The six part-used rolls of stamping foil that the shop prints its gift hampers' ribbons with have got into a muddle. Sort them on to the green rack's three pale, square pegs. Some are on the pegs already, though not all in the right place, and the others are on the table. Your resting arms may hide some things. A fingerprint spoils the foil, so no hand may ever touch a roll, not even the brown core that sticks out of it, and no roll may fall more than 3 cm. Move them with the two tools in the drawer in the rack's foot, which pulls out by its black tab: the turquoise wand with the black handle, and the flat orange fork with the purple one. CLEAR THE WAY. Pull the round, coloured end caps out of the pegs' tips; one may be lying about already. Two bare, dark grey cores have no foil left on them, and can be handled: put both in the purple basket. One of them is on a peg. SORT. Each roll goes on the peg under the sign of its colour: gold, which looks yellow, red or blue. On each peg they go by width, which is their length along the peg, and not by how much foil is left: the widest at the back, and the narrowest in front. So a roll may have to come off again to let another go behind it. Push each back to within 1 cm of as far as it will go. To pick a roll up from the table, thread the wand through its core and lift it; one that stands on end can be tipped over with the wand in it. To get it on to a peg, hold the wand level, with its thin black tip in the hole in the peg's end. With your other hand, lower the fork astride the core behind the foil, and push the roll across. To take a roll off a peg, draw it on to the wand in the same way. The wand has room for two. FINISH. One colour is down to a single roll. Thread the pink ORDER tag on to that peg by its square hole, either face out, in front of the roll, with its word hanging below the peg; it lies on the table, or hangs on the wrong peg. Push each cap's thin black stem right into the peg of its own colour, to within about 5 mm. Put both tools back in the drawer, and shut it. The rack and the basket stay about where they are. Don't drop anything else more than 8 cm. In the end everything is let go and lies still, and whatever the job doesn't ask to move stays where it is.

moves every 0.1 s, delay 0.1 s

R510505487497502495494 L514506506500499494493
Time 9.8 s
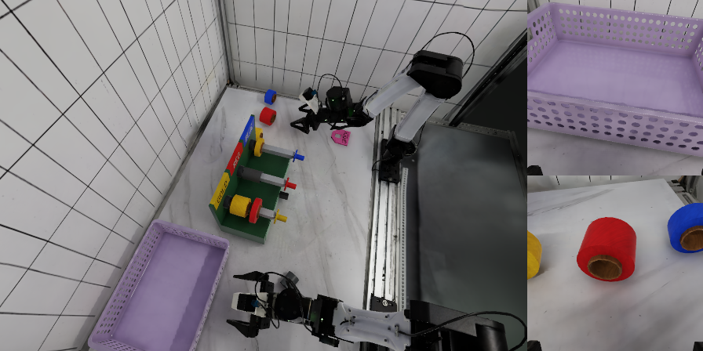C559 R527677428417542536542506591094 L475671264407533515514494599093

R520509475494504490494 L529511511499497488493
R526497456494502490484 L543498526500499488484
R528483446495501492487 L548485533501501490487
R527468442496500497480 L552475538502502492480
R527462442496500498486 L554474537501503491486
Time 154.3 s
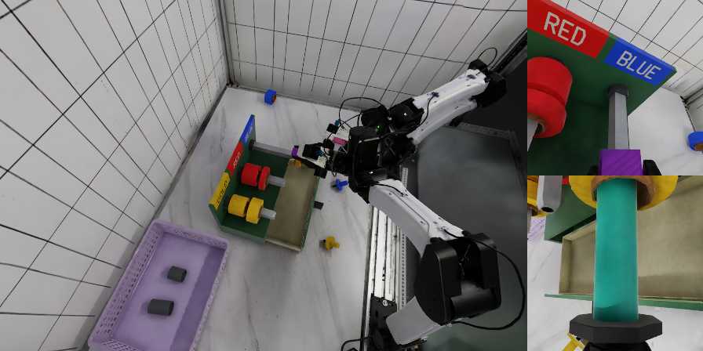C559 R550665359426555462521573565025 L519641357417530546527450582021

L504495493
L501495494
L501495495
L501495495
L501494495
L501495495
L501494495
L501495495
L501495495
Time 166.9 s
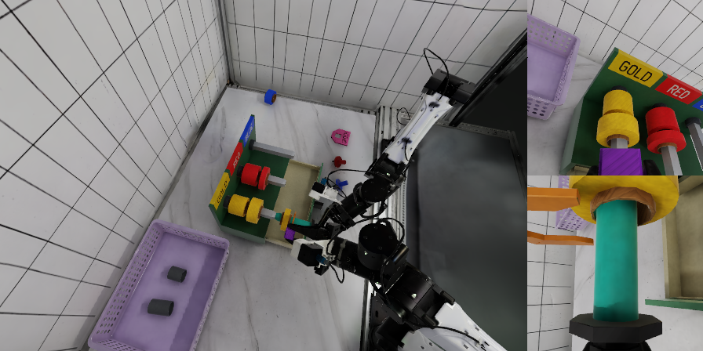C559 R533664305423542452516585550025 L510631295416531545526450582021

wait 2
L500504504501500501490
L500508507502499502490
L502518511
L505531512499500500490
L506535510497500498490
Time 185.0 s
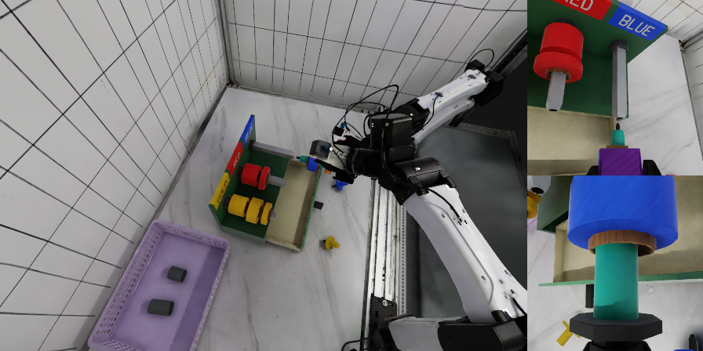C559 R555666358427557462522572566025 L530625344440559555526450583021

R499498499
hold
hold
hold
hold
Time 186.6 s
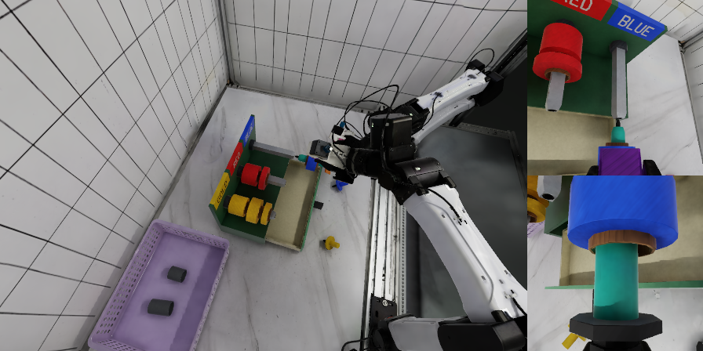C559 R553665358426556463522572565025 L530625344440559555527450582021

R498498500
R499498500
R499498501
R499498501
hold
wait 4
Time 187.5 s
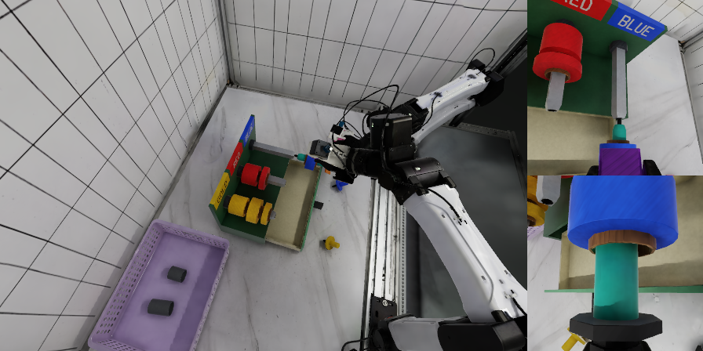C559 R553665358425555463522573565025 L530625344440559555527450582021

hold
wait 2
R498501498500499500490 L496486496506493512490
R495501496499498500490 L492472491512486524490
R493501500 L496476487512484527490
R492501504500499499490 L502481485510484526490
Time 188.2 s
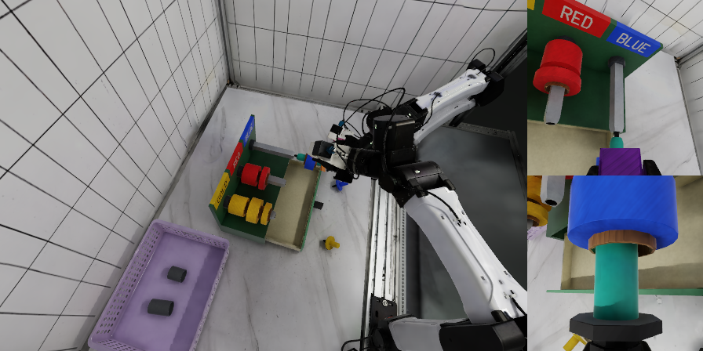C559 R552664358426555462521573565025 L529623343429547553527449581021

R494500504 L500492492507487520490
R498501501 L499504497503489515490
L499511501501492509490
R500502499 L501516504500494506490
R500502500 L504522506499496504490
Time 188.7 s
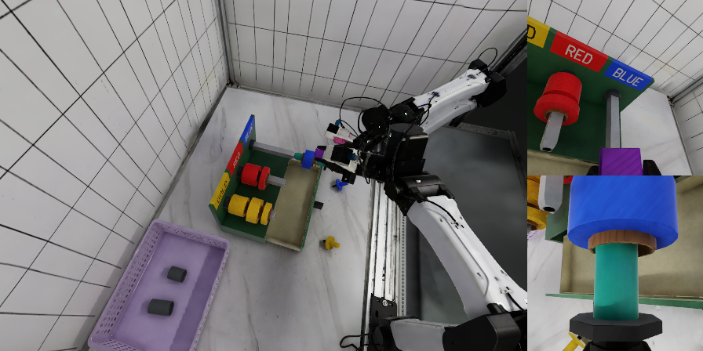C559 R550664359426555462521573565025 L530623344417530548527447580021

L505525506498497502490
L505525505497498502490
L505524504497499501490
L504517500497499501490
L503510499497499501490
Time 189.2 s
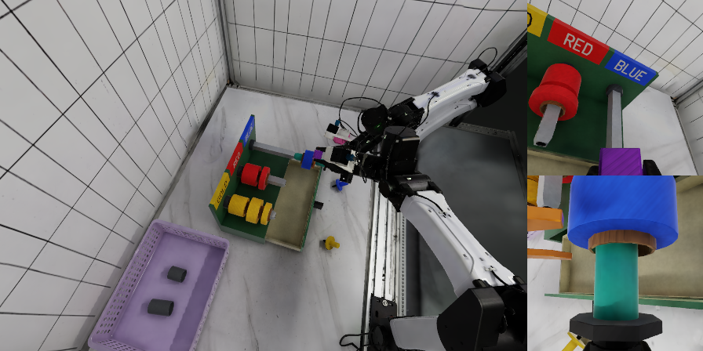C559 R550665359426556462521573565025 L531629347416529546527448581021

L503507497
L503506497
L503507497
L503507497
L503507497
L503507497
L503507497
L502507497
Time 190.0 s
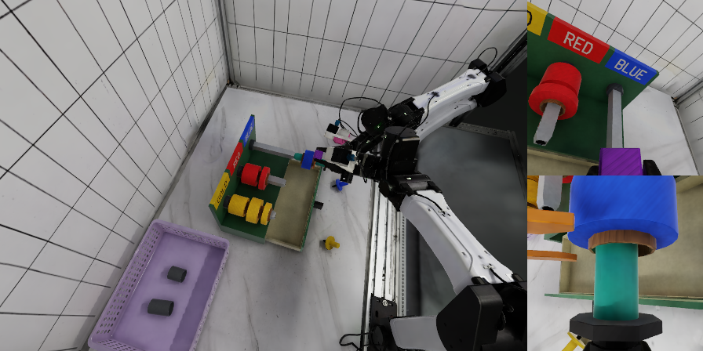C559 R550665359426556462521573565025 L531629347416529546526448581021

L501506498
L500504499
L500503499
L500502499
hold
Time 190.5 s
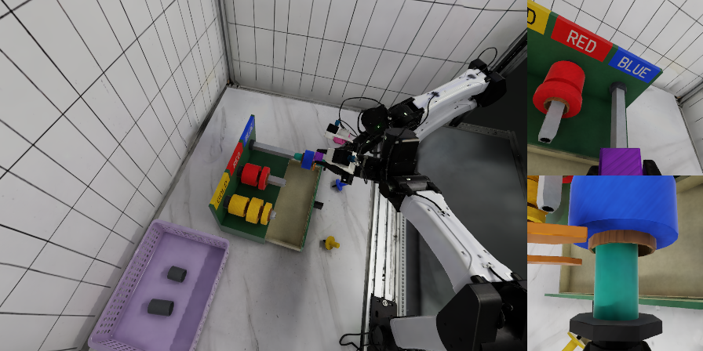C559 R550665359426556462521573565025 L531631347416529545526450582021

hold
hold
L501505504501500500490
L502511509502500499490
L504518513
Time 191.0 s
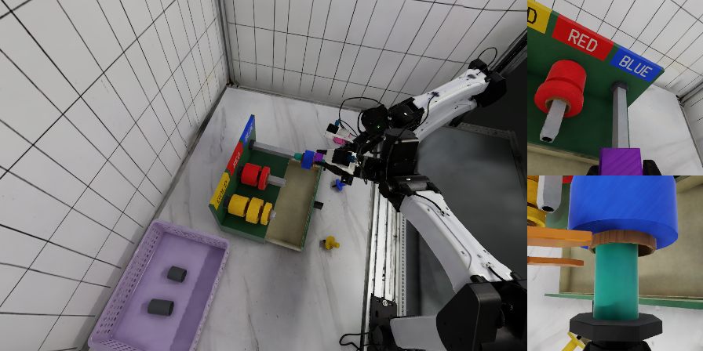C559 R550665359426556462521573565025 L531632347416530545526450583021

L505521515
L504516513502500500490
L503511510
L501502506503500501490
L500498504503500501490
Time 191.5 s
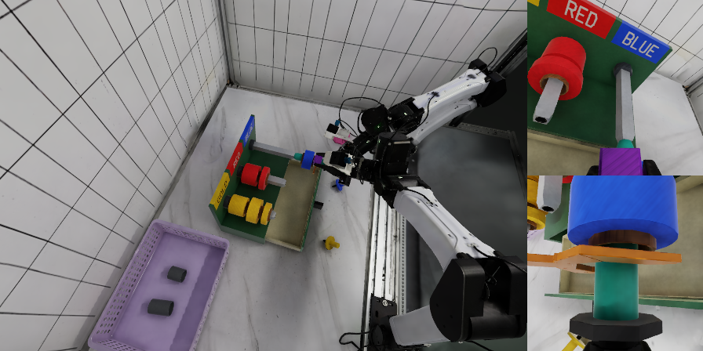C559 R550665359426556462521573565025 L533641351416532544526452584021

L483491508504501501490
L467486514504502501490
L457487517503502501490
L453486518503502501490
L457486518503503501490
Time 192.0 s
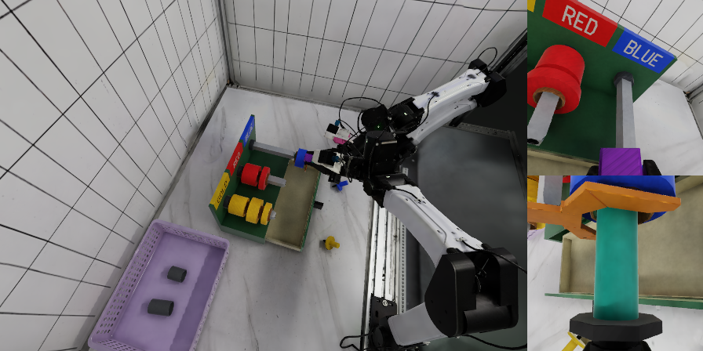C559 R550664359426556462521573565025 L525641353416531544525451583021

L459487518502503501490
L459488518502503502490
L457488518502503502490
L457488516502503502490
L456488515502502502490
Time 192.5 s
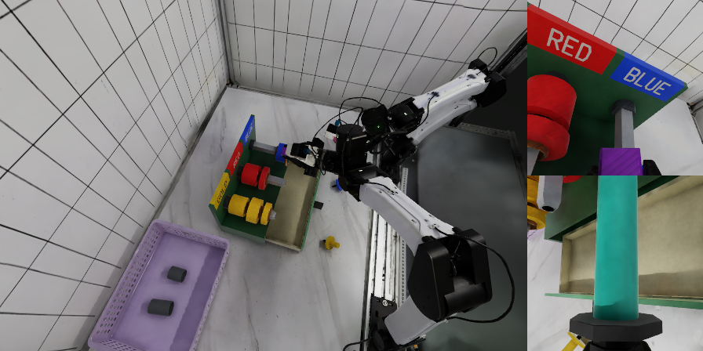C559 R550664359426556462521573565025 L507640359416532544525450583021

L459491514500502502490
L463495513
L471495511
L476495508
L479492506
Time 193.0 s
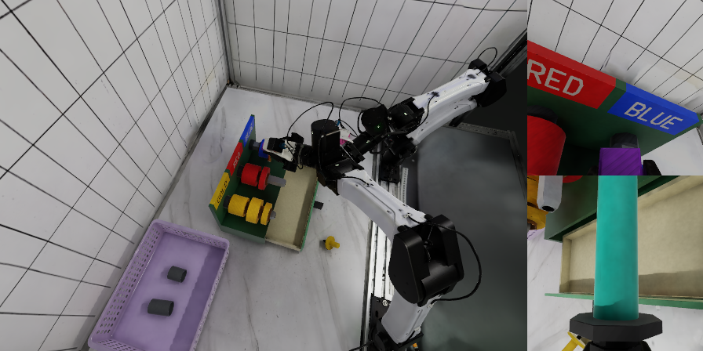C559 R550664359426556462521573565025 L496641363416532545526450583021

L480491504500500502490
L488492505
L496495506501500502490
L498495504
L498494504
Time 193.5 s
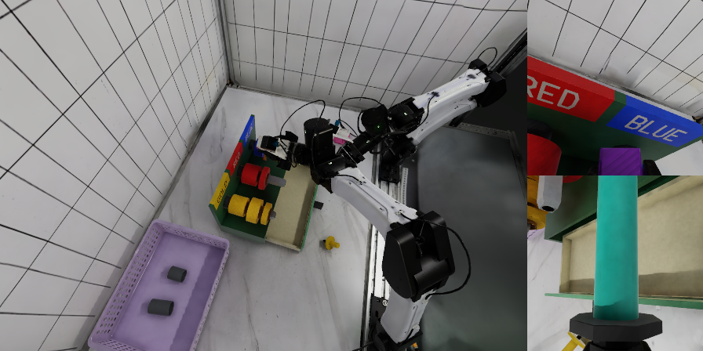C559 R550664359426556462521573565025 L493641364416532545525450583021

L497494503
L497494503
L496495502
L496494502
L497494502
L498494503
L498493502
L499494501
L500494501
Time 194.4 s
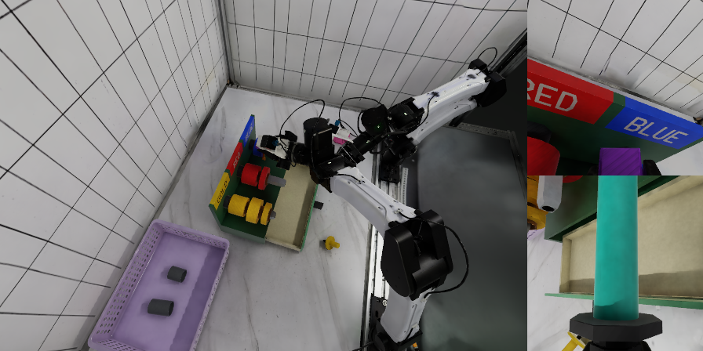C559 R550664359426556462521573565025 L492641364416531544526451583021

L500495501
L500495501
L500495501
L500495501
L500495501
L500495501
L500495501
L500496501
L500496501
L500497501
L500497500
L500497500
hold
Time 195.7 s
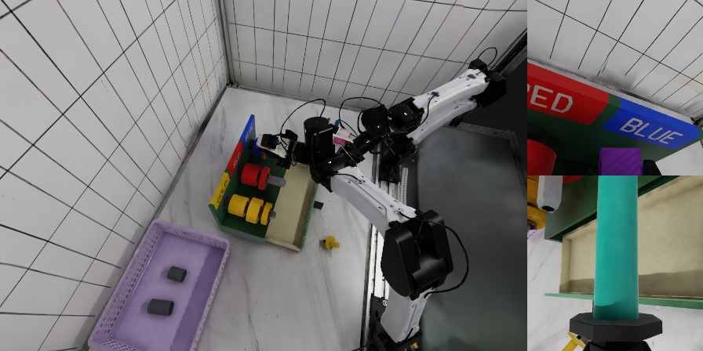C559 R550664359426556462521573565025 L492640365416530545527451583021

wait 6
R513507500501502498490 L503494493499501499490
R525513500502504496490 L506489486498501498490
R530512497502503496490 L504472480499501499490
R529512497502503497490 L501460474499501499490
R520509498502502498490 L498463471498500498490
R515507498501502500490 L497469472497500497490
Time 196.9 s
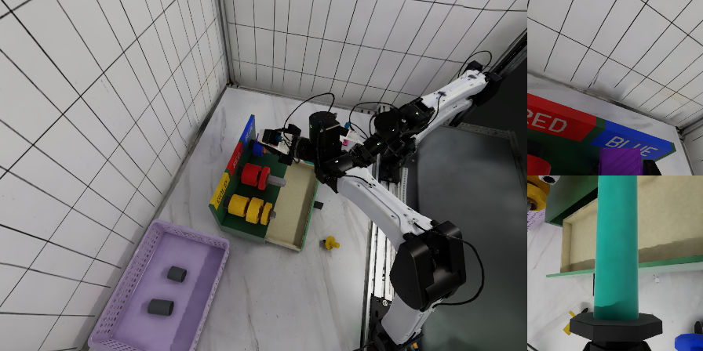C559 R559665356428556460521573565025 L493627361415525547528446579021

R505504501 L501485477500500491490
R498500502501502502490 L505499481503501486490
R495501503501502502490 L514522480507500477490
R495500502 L522538477509500470490
R496499501 L530551470509498464490
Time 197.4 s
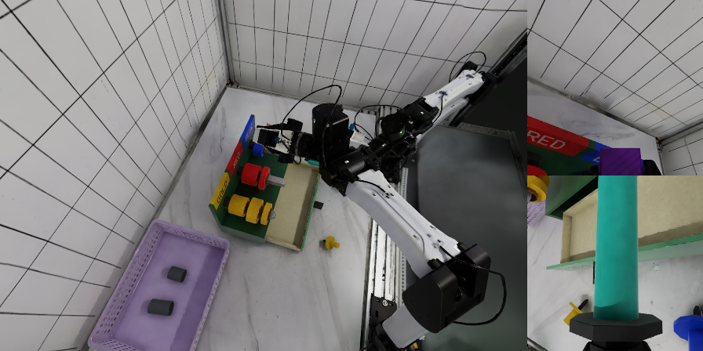C559 R562665355428557460521573565025 L493616353418528550519431570021

R496499501 L535562463508497460490
R496499501 L537571458504495458490
R496498501 L538575455501494457490
R496499500 L539576454498492456490
R497499500 L540576454497491455490
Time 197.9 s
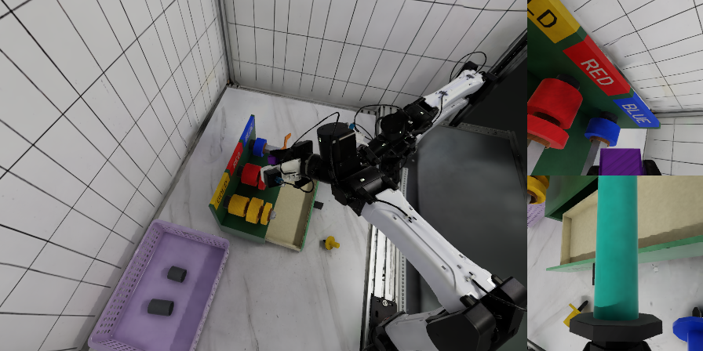C559 R561665355427556461521573565025 L504630340432552552483421559021

R498499500 L540575454497489454490
L541573454498488454490
L540570454499487453490
L540567455500486453490
L537565455500485453490
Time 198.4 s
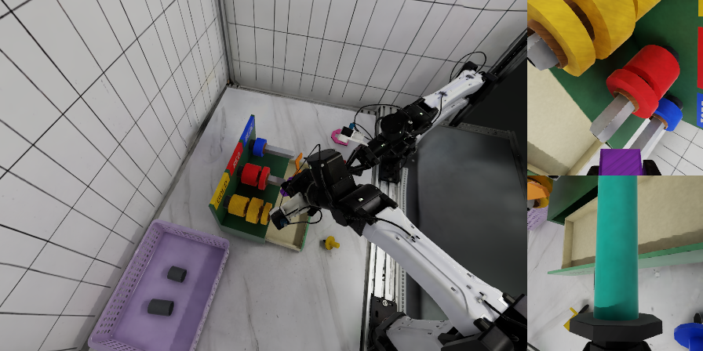C559 R561664355426555461520573565025 L513648327456576548440435547021

L536564455500484453490
L530568457496484457490
L527571461493486460490
L518564474494490470490
L511559483494494477490
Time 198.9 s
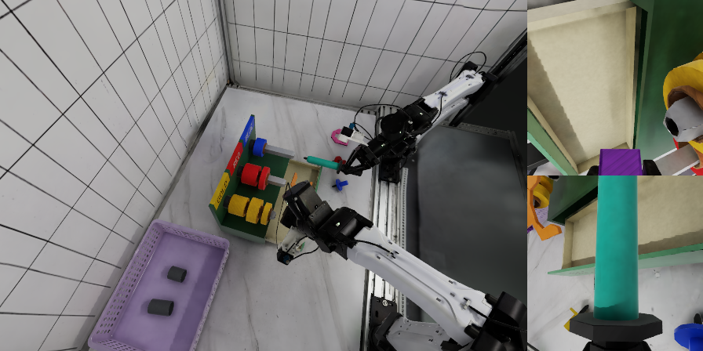C559 R561664355426555461520573565025 L515666315479587545412464530021

L509552489495498484490
L507546492495500488490
L510544490494501489490
L513543487493501489490
L516534486493501489490
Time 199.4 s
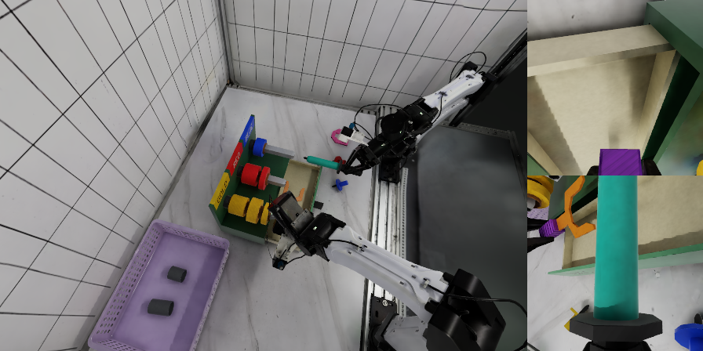C559 R561664356426555461520573565025 L512676316484588544409469527021

L517526486493502490490
L518522486493502490490
L518522486493502490490
L518522486493502490490
L518522486493502490490
L518522486493502490490
L518522486493502490490
L517520486493501491490
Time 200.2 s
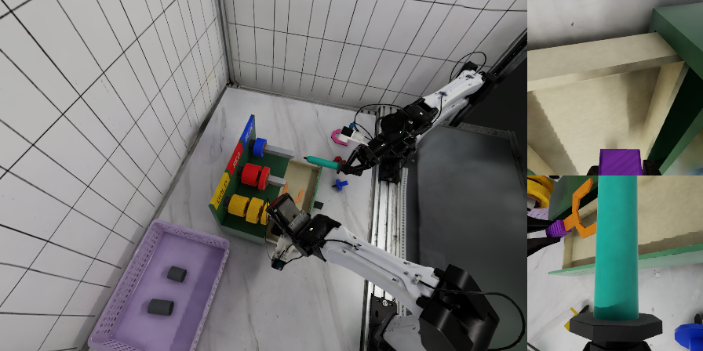C559 R561664356426555461520573565025 L512678316485588544408471527021

L516516487494501493490
L511510490496500495490
L507505494497500497490
L502501498
hold
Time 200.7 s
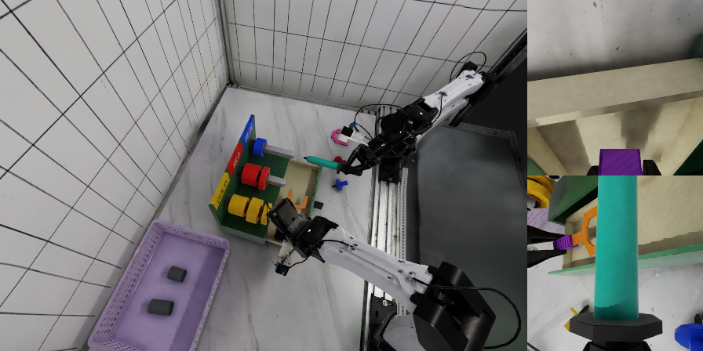C559 R561664356426555461520573565025 L516682312491591540407479529021

hold
L498499501
L498499501
L498499501
L498499501
L498499501
L498499501
L498499501
L497503503501500501490
L496507504502500502490
L496512503
L497515502
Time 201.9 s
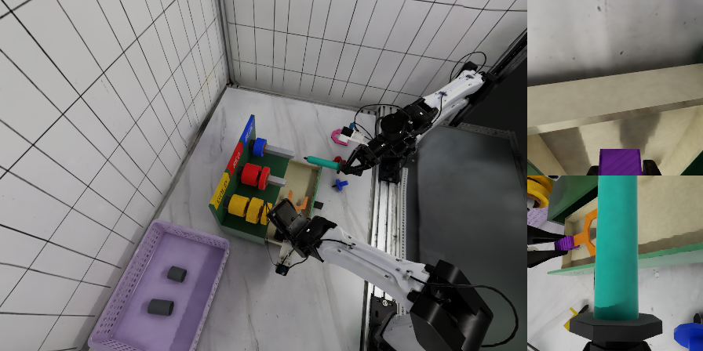C559 R561664356426555462520573565025 L516684312492592539407479530021

L499517499500500500490
L500517498
L500512498
L500507499
L500503499
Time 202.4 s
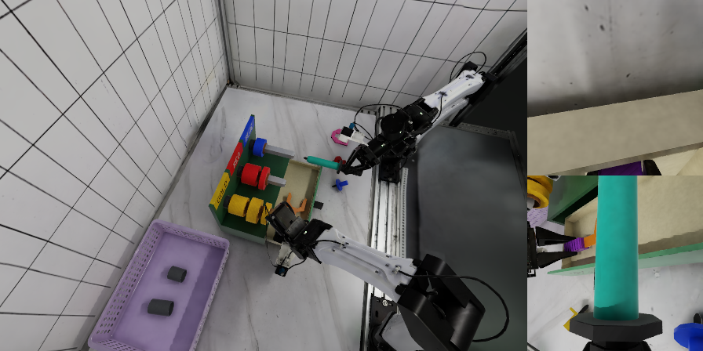C559 R561664356426555462520573565025 L516689312492592539407479529021

L500503499
L501503499
L501503498
L501503498
hold
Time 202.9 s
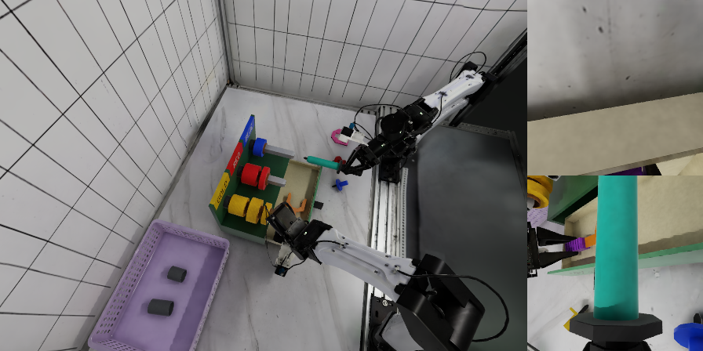C559 R561664356426555462520573565025 L516689312492592539407479529021

hold
hold
hold
L500499500500500500514
L500499500500500500513
L500499500500500500511
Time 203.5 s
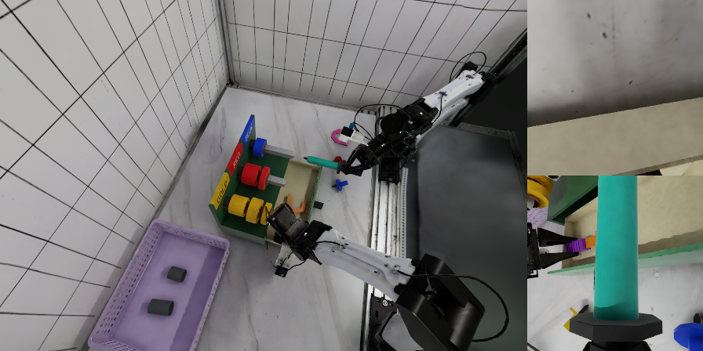C559 R561664356426555462520573565025 L516690312491591539407479529032

hold
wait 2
L503483495
L505466490
L505456486
L504451486
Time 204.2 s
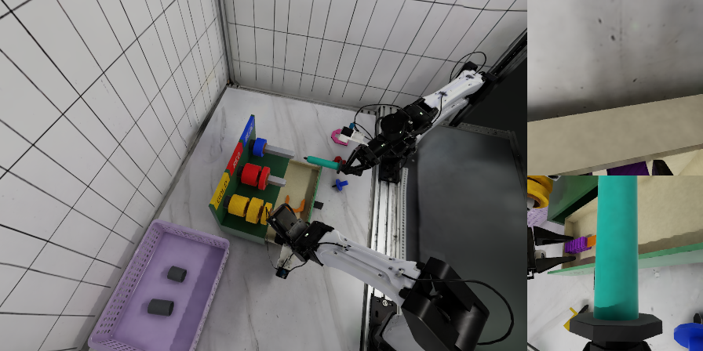C559 R561664356426555462520573565025 L516684310491592539407479529032

L506453490
L509458493
L515461497498506502500
L520462499497511505500
L526477495493520508500
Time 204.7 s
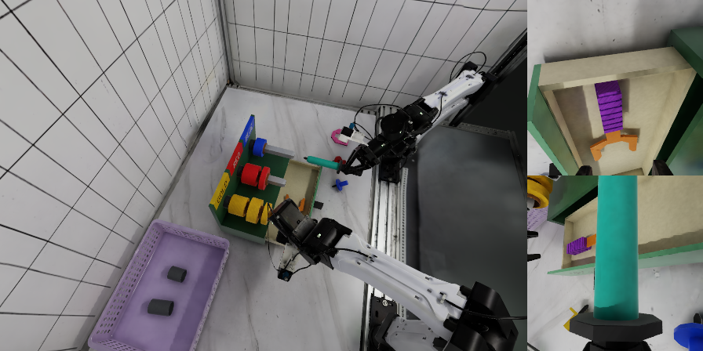C559 R561664356426555462520573565025 L518670307490591540408476531032

L527491492489526510500
L527500491487533512507
L527505490485538514507
L528506490485541515507
L526505490486543516500
